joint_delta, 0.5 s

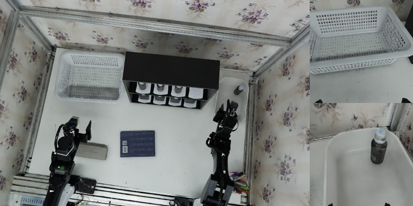R joints -8 107 62 14 4 3, 514 -372 125, 86 -16 -49, -19 -98 -1, 48. L joints 0 43 30 -11 1 0, 297 301 195, 91 0 -42, 0 -100 0, 74. Camera 157 -62 1481, 22 4 -97, 20 -98 1

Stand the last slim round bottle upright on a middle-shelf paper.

R479641646487526513499 L500500500500500500499
